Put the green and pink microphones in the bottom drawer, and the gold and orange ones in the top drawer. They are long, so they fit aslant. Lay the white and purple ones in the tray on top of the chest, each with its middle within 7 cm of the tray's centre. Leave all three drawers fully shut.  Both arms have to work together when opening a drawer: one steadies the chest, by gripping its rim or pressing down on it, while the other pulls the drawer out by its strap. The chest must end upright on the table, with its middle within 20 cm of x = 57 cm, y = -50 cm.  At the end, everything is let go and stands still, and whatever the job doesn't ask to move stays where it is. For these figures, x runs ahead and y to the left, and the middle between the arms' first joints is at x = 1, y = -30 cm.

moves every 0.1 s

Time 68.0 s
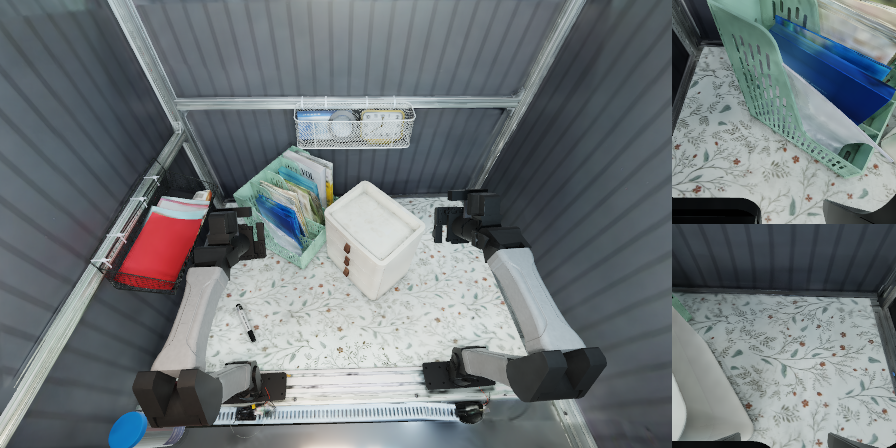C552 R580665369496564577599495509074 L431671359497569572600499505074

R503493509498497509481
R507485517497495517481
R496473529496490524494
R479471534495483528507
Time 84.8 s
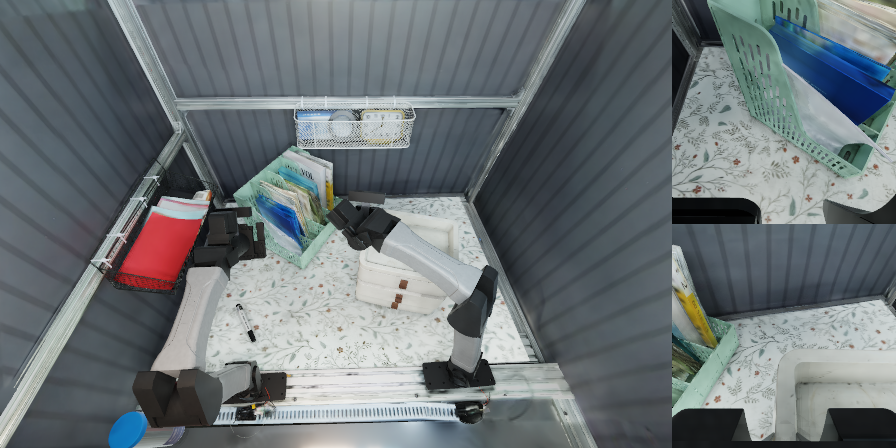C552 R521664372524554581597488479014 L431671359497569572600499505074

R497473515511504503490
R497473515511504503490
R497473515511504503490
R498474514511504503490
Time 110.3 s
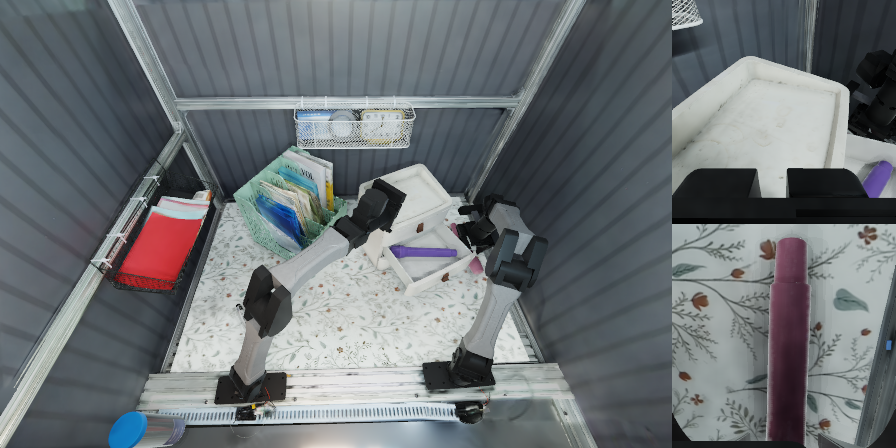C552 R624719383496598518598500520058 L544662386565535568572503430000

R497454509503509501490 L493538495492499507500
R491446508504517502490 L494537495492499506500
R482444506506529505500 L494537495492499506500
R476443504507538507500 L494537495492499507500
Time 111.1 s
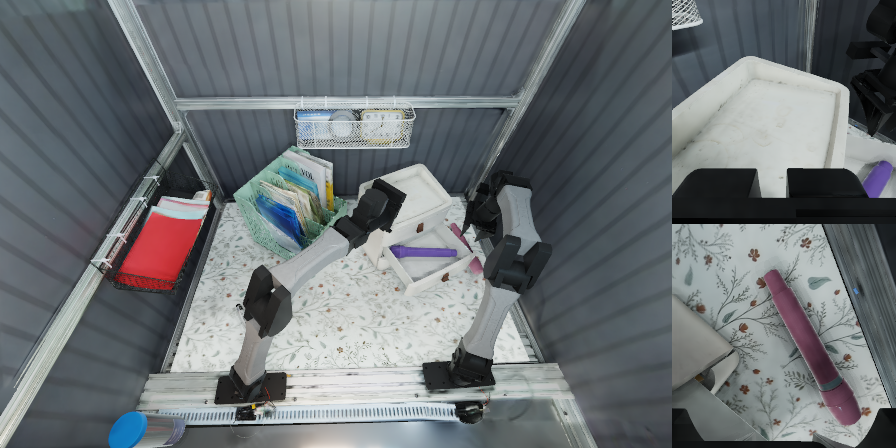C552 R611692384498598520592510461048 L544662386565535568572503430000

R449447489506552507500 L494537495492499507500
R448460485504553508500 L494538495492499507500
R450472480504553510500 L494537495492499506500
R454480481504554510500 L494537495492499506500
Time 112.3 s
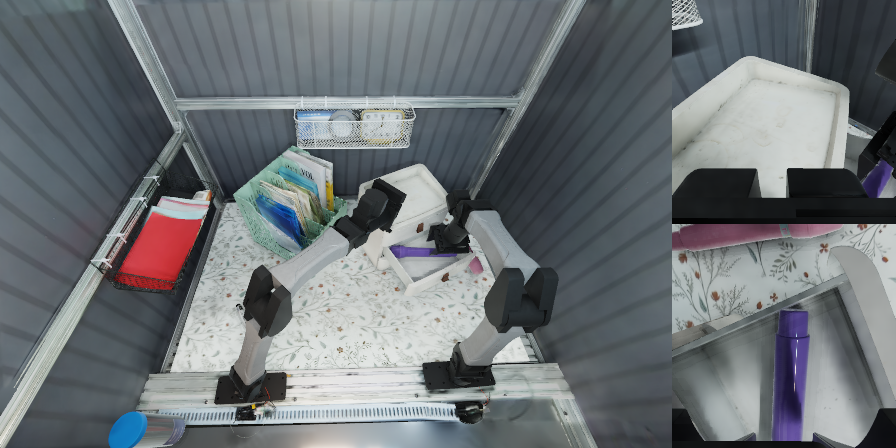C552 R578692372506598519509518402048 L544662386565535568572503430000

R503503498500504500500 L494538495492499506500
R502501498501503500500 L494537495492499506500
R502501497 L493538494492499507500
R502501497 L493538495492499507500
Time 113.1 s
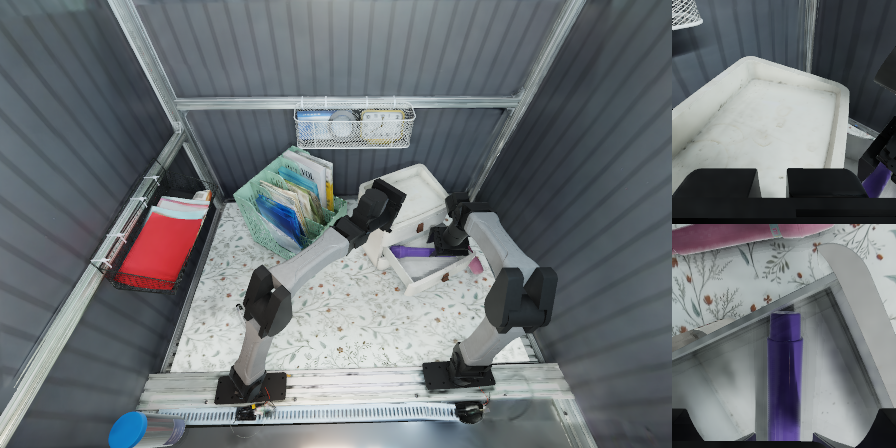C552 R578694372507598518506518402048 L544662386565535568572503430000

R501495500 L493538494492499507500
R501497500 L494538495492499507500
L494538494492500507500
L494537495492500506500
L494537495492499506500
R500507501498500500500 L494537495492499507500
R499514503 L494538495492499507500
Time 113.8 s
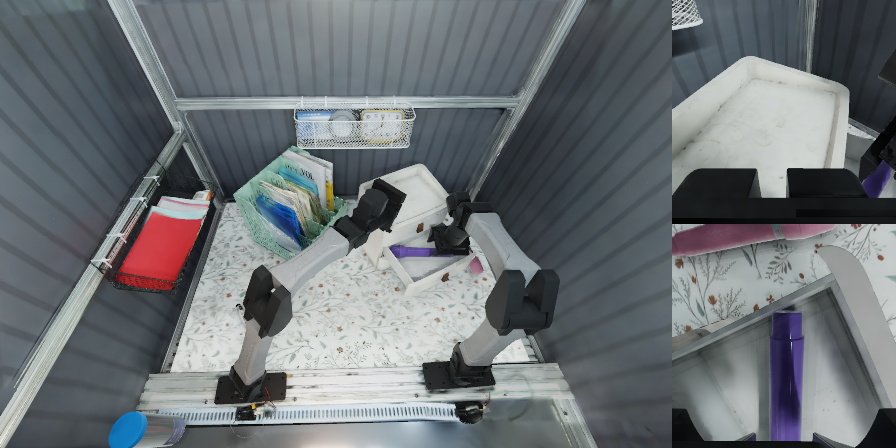C552 R578693372507598520506520402048 L544662386565535568572503430000

R498521504496500500500 L494537495492499506500
R498528502494500500500 L494537495492499506500
R498530502493500500500 L494537495492499506500
R498532501493500500500 L493538495492499507500
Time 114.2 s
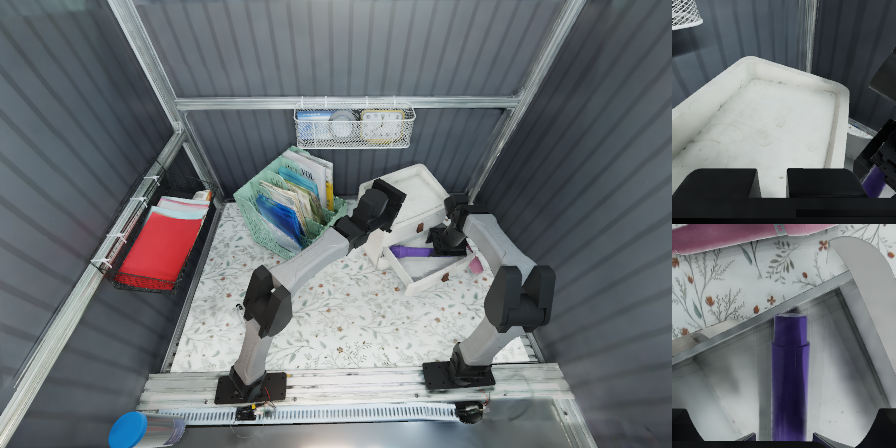C552 R578698374507598519505519402048 L544662386565535568572503430000

R498524501494500500500 L493538495492499507500
R498518500495500500500 L494537495492499506500
R498513499496500500500 L494537495492499506500
R498513499496500500500 L494537495492499506500
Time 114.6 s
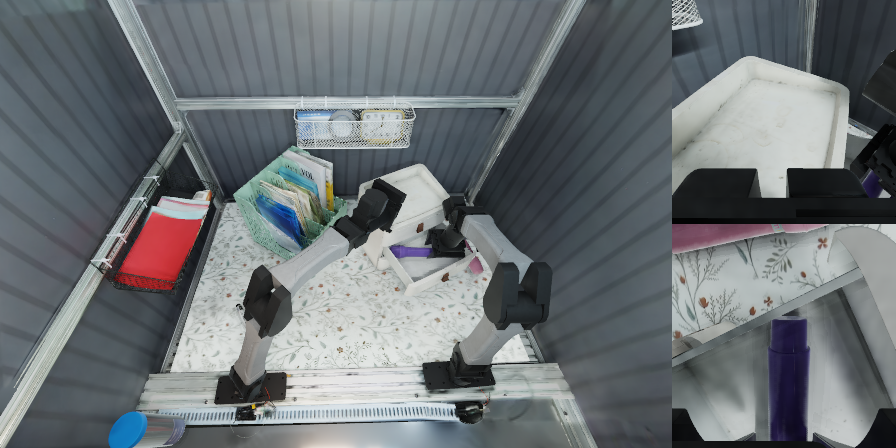C552 R578700374507598518505518402048 L544662386565535568572503430000

R498512499496499500500 L493538495492499507500
R498512500496499500500 L493538495492499507500
R498510500497499500500 L494537495492499506500
R498506500 L494537495492499506500
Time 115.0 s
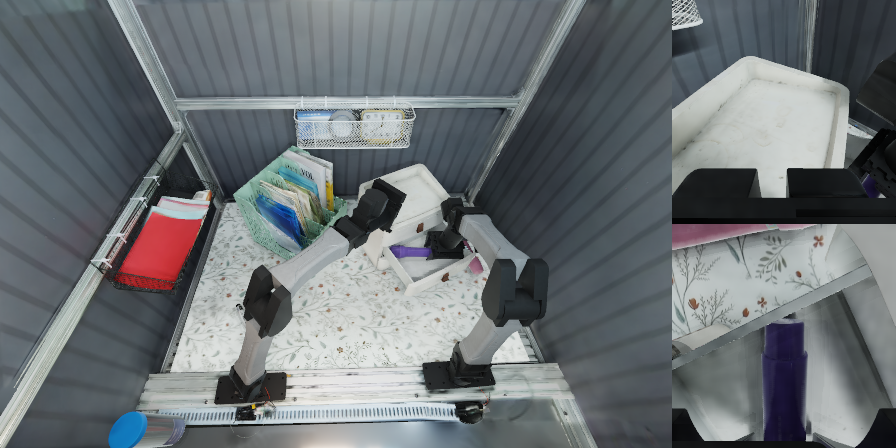C552 R578703373507599515505515401048 L544662386565535568572503430000

R498502500 L493538495492499507500
L493538494492499507500
L494537495492499506500
L494537495492499506500
L494538494492499507500
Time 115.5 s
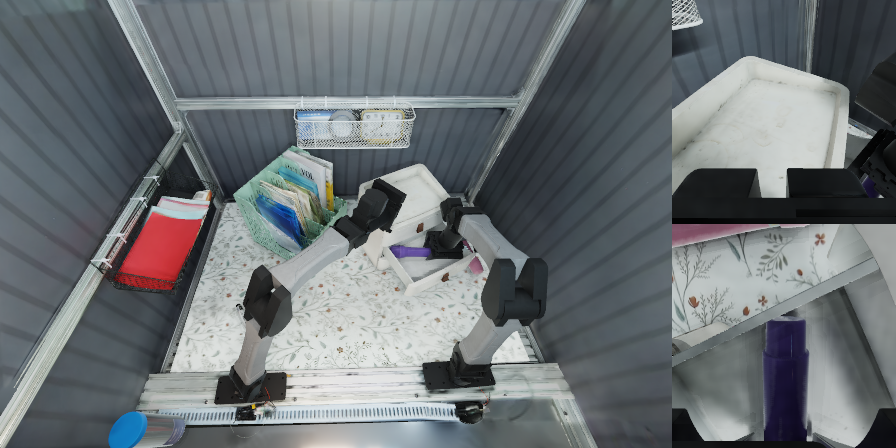C552 R578703374507599515505515401048 L544662386565535568572503430000

R500501499500500500460 L493538495492499507500
R500500499500500500460 L494537495492499506500
R500500500500500500467 L494537495492500506500
R500500499499500500470 L494538494492500507500
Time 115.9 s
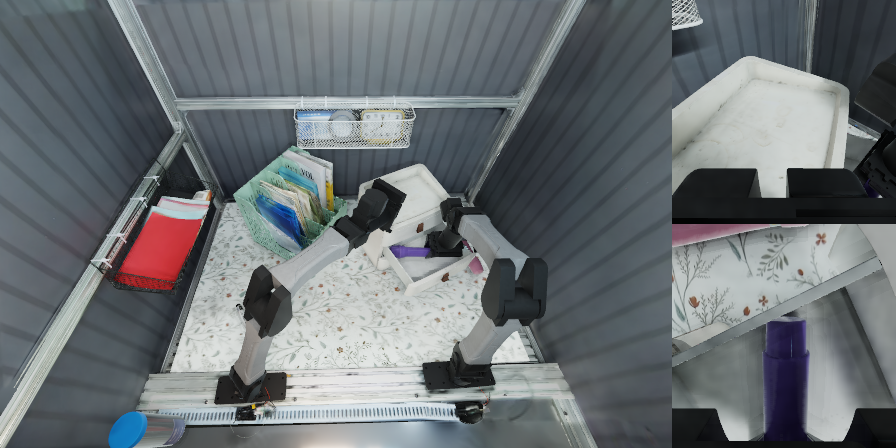C552 R578703374507599515505515401030 L544662386565535568572503430000

R500500499499500500470 L493538495492499507500
R500500499500500500470 L494537495492499506500
R504498491496500500490 L494537495492499506500
R508496483492500500490 L493538495492499507500
R510489481491500500490 L493538495492499507500
R511483484493499499490 L494537495492499506500
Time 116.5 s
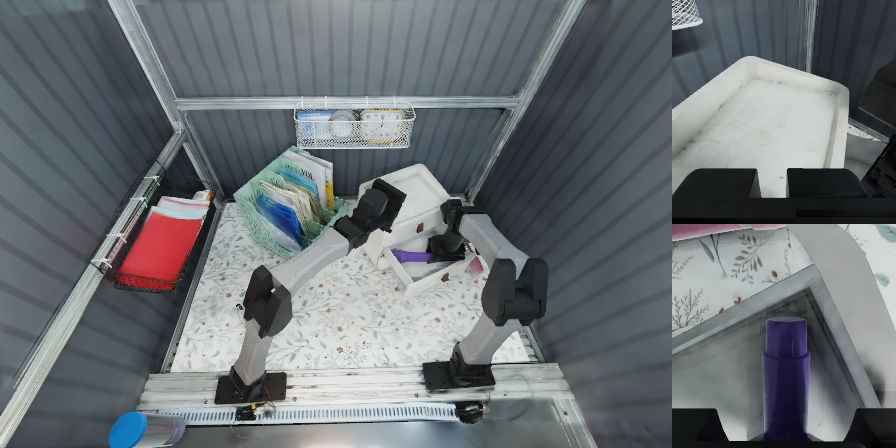C552 R579703367507600505505504400030 L544662386565535568572503430000

R509470496 L494537495492499506500
R505459506503499500490 L494538495492499507500
R504449508506500501490 L493538495492499507500
R503444509508500501490 L494537495492499506500
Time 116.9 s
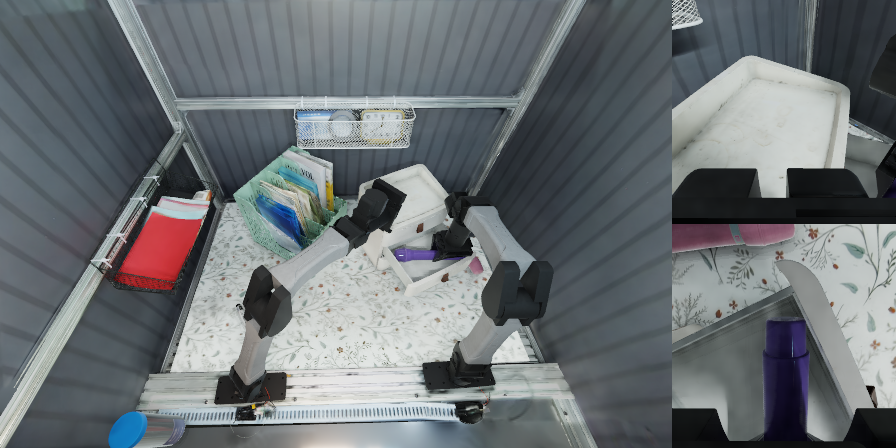C552 R580693365508600501507501400030 L544662386565535568572503430000

R505434511515500503490 L494537495492499506500
R507425514521500506490 L494538495492499506500
R516422520525497515490 L494538495492499507500
R522417524528493524490 L493539495492499507500
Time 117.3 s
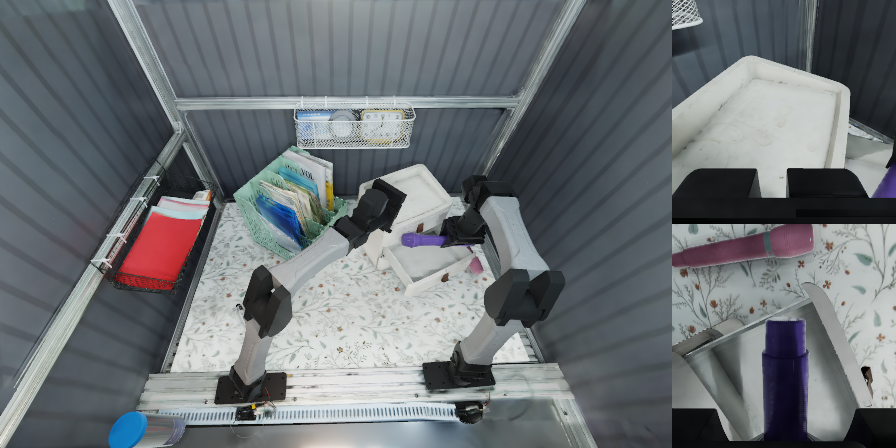C552 R584675370501599515505515401030 L544662386565535568572503430000

R516424537527495523490 L494538495492499506500
R504435548524499518490 L494538495492499506500
R481452557521501511490 L493539495492499507500
R468462557518504506490 L493539495492499507500
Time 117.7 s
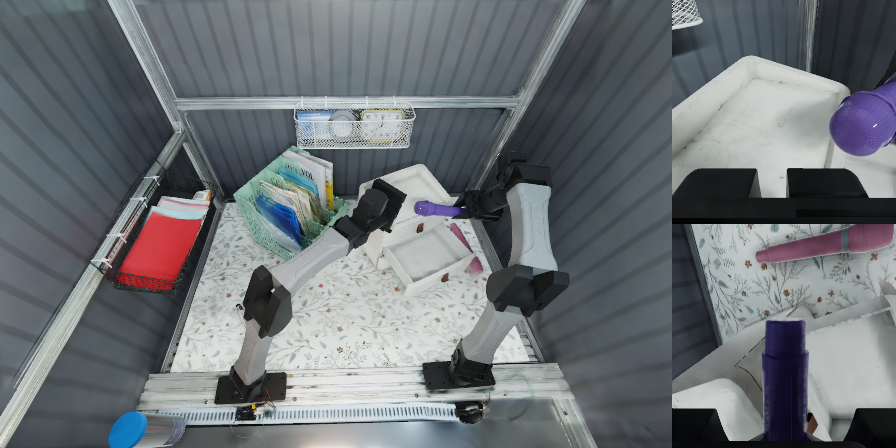C552 R587658386489592538501538408030 L544662386565535568572503430000

R454466551519504498490 L493539495492499507500
R447469547519504493490 L493538495492499507500
R449476542517506489490 L494538495492499507500
R454482543517508487490 L494538495492499506500
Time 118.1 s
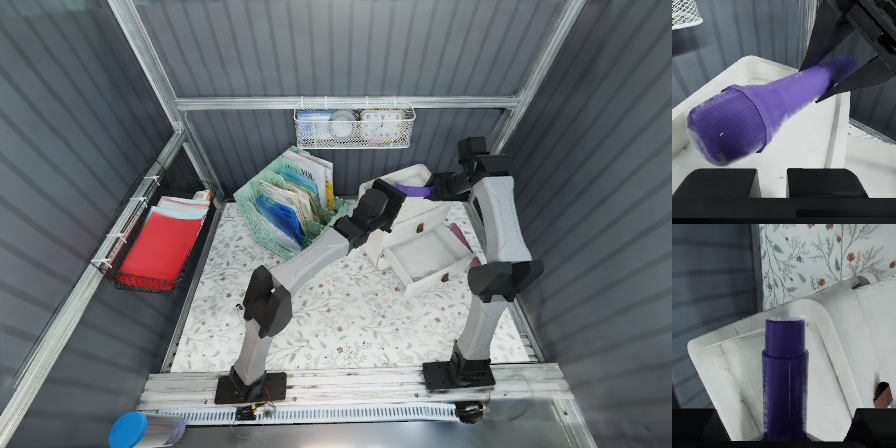C552 R566651401493584553508554416030 L544662386565535568572503430000

R471499539511509490490 L494537495492499506500
R486513535506509493490 L494539494492500507500
R501509523503508496490 L494539495492499507500
R508498514504507498490 L493539495492499507500
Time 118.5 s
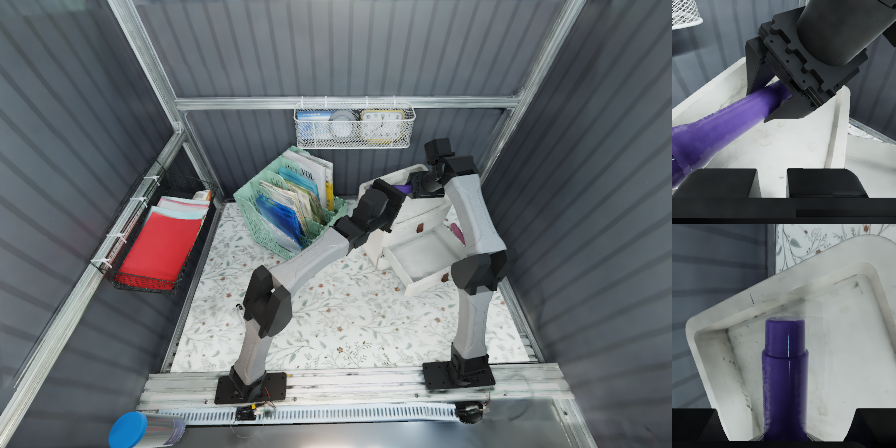C552 R558659410502583555511555417030 L544662386565535568572503430000

R509486507505505500490 L494538495492499507500
R507480505506504501490 L494538495492499507500
R506479504506503502490 L494538495492499506500
R506483504505503502490 L494537495492500506500
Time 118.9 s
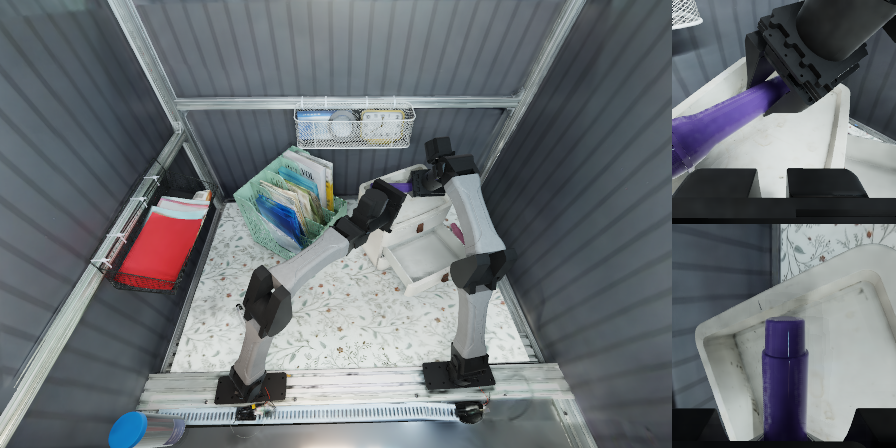C552 R559657411504582557509557418030 L544662386565535568572503430000

R504489502503502502490 L494538495492500507500
R502493501 L494538495492499507500
R502494501 L494537495492499506500
R502496500 L494537495492499506500
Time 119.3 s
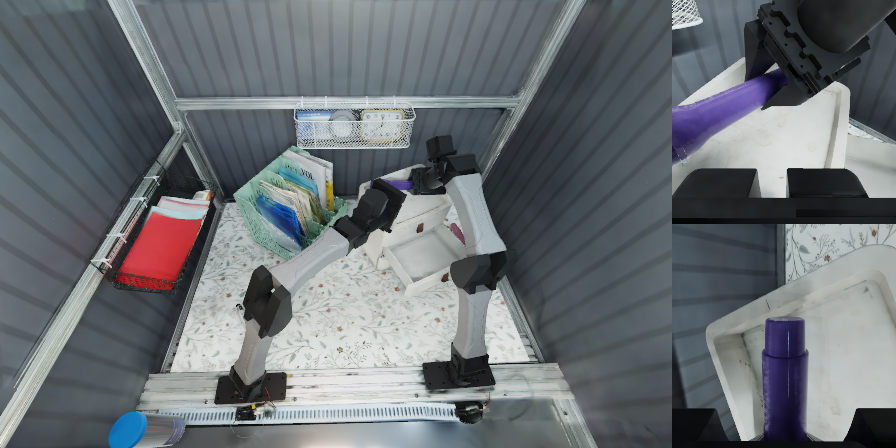C552 R559655411503581559507559419030 L544662386565535568572503430000

L494538495492499506500
L494538495492499507500
L493538495492499507500
L494538495492499506500
L494537495492499506500
R498506501501500499490 L493538495492499507500
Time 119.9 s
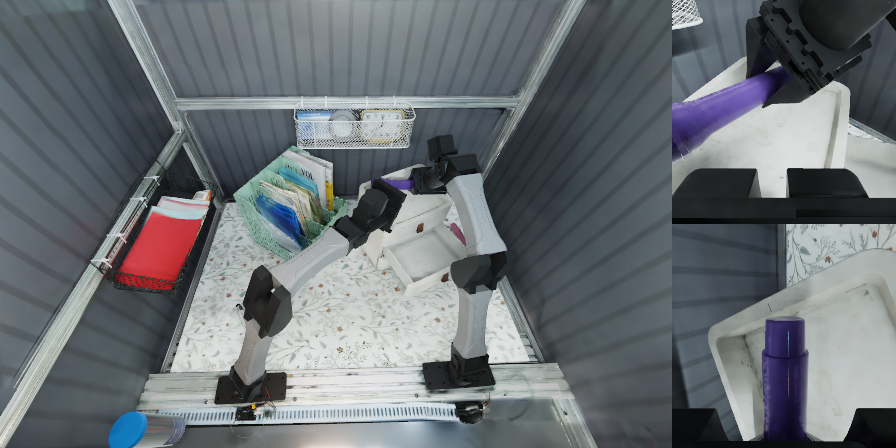C552 R559655412504580560507559420030 L544662386565535568572503430000

R496511503502501499490 L493539495492499507500
R497515500 L494538495492499506500
R499509495 L494538495492499507500
R500501495 L494538495492499507500
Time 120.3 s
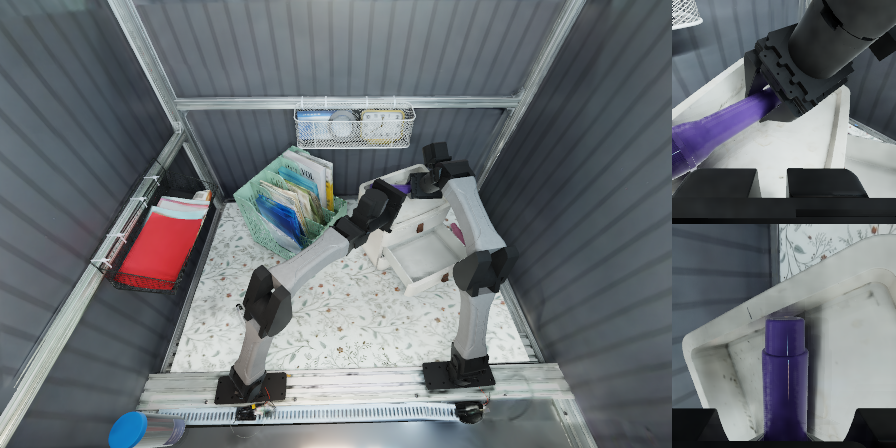C552 R559662414504581559506558419030 L544662386565535568572503430000

R499500495503500499490 L494538495492499506500
R499500495 L494537495492499506500
R499500495 L494538495492500507500
R499500495 L494538495492499507500
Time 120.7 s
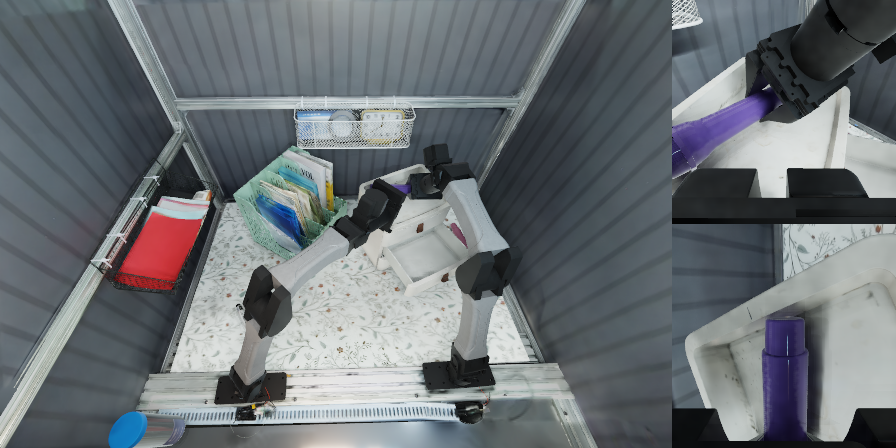C552 R559662414504580560506560420030 L544662386565535568572503430000

R499500495 L494537495492499506500
R499500495500500499514 L494537495492499506500
R499500495500500499512 L494538495492499506500
R499500496500500499511 L493538495492499507500
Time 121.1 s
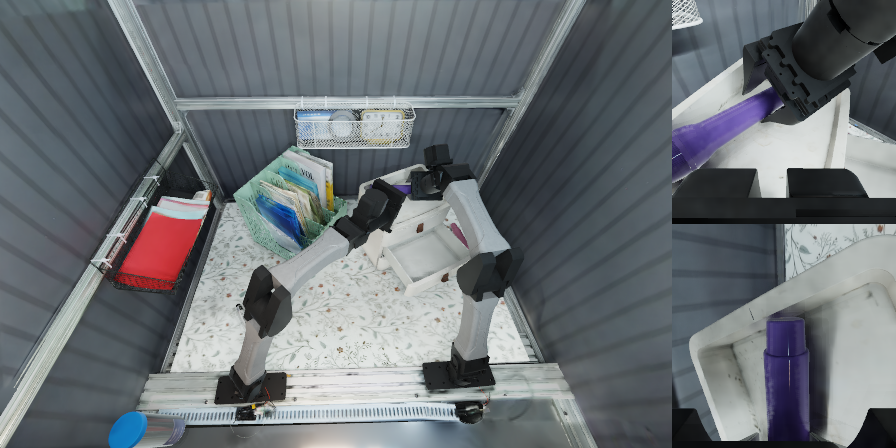C552 R559661414505579561505561421042 L544662386565535568572503430000

R499502495 L493539495492499507500
R498502498 L494538495492499507500
R498501498 L494538495492499507500
R498501498 L494537495492499506500
